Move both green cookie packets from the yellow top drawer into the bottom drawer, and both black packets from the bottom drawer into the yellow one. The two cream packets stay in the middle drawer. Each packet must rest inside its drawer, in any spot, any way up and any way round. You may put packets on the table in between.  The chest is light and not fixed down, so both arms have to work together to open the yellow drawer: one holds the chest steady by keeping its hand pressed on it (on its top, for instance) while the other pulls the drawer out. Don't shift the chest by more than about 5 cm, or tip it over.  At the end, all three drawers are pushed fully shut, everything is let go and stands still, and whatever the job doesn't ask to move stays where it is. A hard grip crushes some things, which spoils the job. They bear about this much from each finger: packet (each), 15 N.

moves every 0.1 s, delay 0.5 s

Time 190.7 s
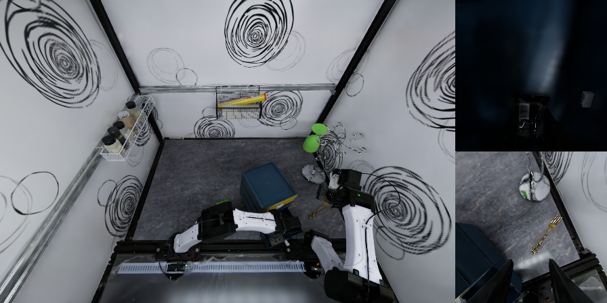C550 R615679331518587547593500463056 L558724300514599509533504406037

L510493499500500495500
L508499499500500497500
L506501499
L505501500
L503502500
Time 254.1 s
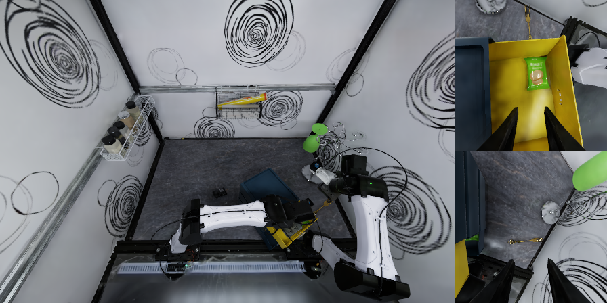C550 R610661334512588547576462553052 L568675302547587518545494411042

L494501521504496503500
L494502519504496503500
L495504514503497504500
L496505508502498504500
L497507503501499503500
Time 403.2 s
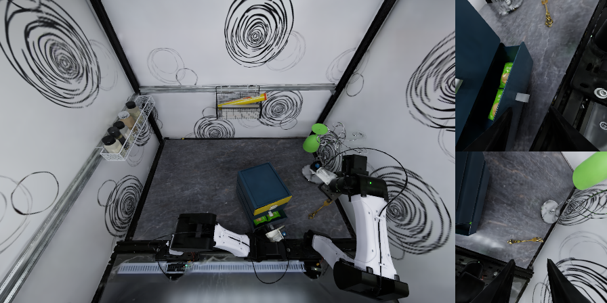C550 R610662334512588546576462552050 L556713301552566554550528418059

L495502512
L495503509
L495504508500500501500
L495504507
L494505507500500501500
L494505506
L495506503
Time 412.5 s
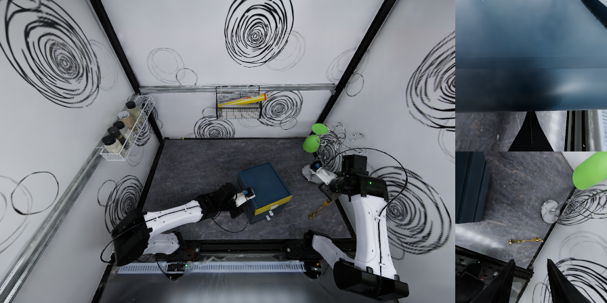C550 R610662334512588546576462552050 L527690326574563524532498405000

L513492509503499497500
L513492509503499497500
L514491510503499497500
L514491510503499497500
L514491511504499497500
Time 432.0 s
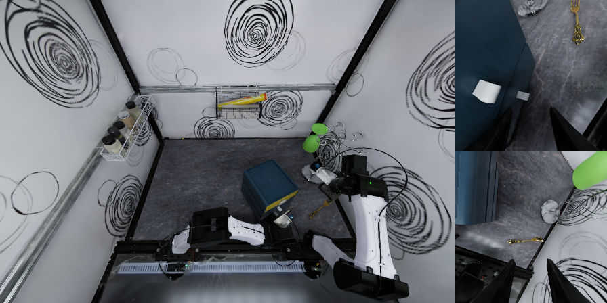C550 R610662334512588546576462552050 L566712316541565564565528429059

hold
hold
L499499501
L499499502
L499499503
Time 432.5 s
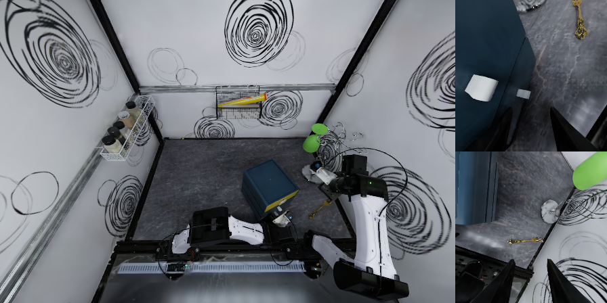C550 R610662334512588546576462552050 L565714317541566563564529429059

L499498504
L499498504
L498499504
L498499504
L498499504
L498499505
L498499505
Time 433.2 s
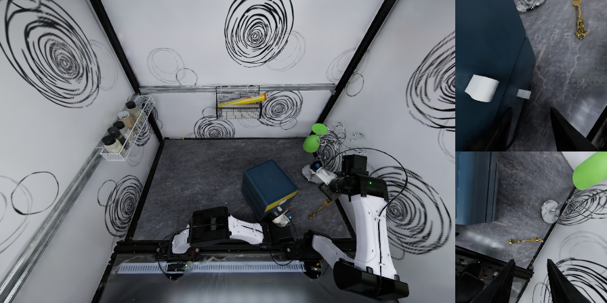C550 R610662334512588546576462552050 L565714317541566563564528428059

L498499504
L498499504
L498499504
L498499504
L498499504
L498499503
L498499503
L498499503
L499499503
L499499503
L499499503
L499499503
L499500502
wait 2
L500500496501501500500
L502500491
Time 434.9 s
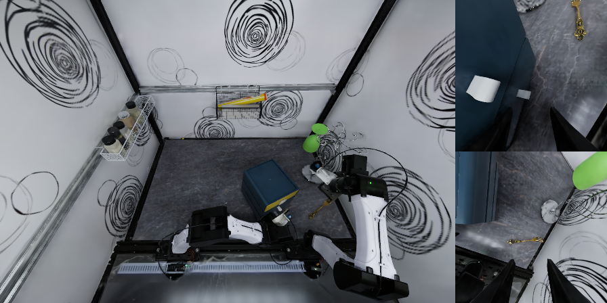C550 R610662334512588546576462552050 L565714317542566562564527428059

L504500482501504500500
L507500473501506500500
L508500467500508500500
L509501464499509500500
L504490459493513499505
L499478458488516497505
L494467457484519496509
L495463455482521495507
L491468453481521496509
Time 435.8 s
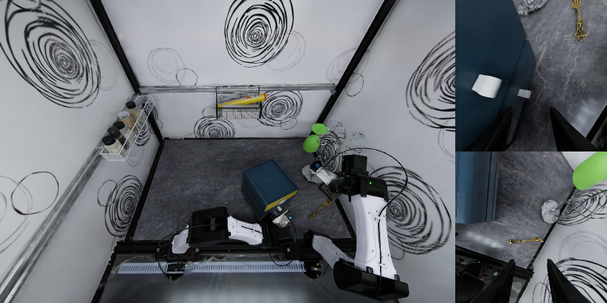C550 R610662334512588546576462552050 L565713316542564564564530429059

L486475452481521499506
L477480454483518502508
L471480456485516503506
L465479459486513503508
L462479459487511504505
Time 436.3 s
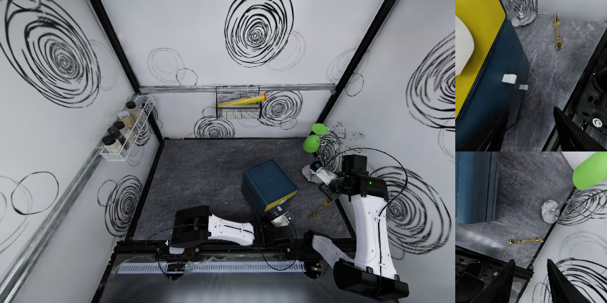C550 R610662334512588546576462552050 L562698309553565554557519420071

L460480460488509504508
L460481459488509504506
L472494463489508505500
L486506470491508505500
L497515473492508506500
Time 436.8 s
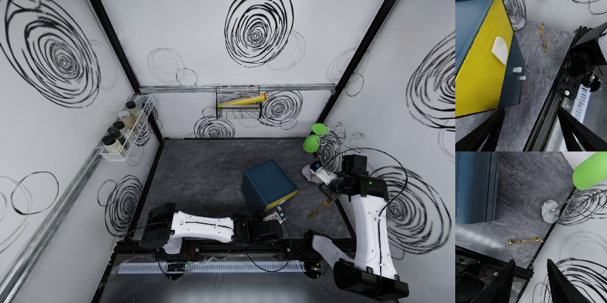C550 R610662334512588546576462552050 L550683303560569540549507413083

L503516474493508505500
L505514474493508503500
L507512474493508502500
L506511478494507502500
L505509486495505502500
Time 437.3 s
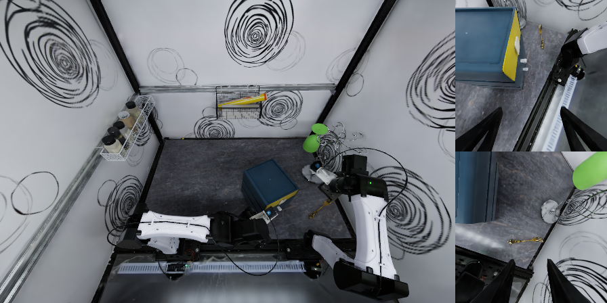C550 R610662334512588546576462552050 L538672299561570536549503413089

L503505492497503501500
L502501496
hold
hold
hold
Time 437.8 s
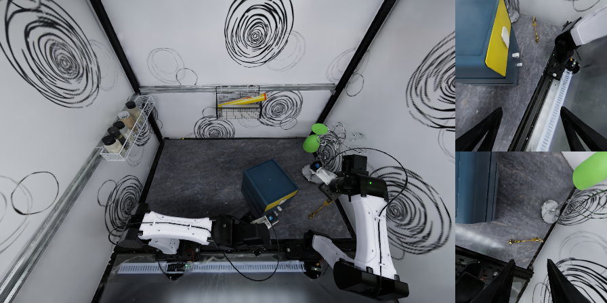C550 R610662334512588546576462552050 L538675294560574530544501410089

L500498501
hold
L501498501
hold
hold
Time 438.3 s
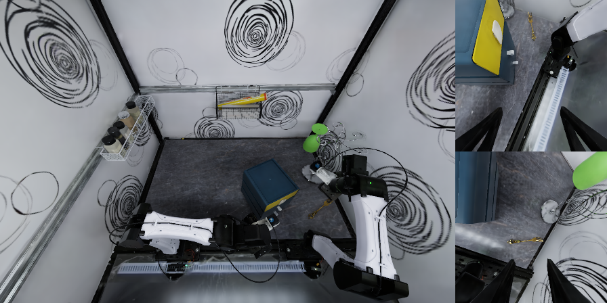C550 R610662334512588546576462552050 L539676292560575527542499409089

hold
hold
hold
hold
hold
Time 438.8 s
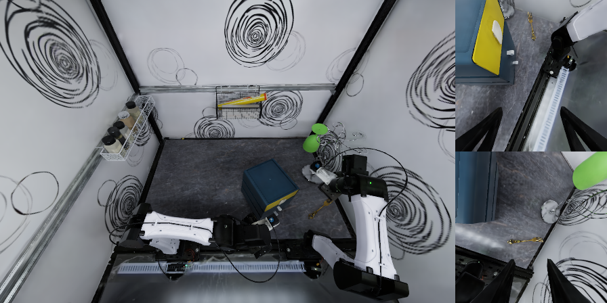C550 R610662334512588546576462552050 L539676292560575527542499409089

hold
hold
hold
hold
hold
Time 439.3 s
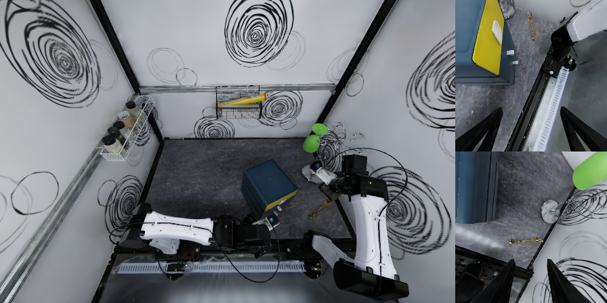C550 R610662334512588546576462552050 L539676292560575527542499409089

done
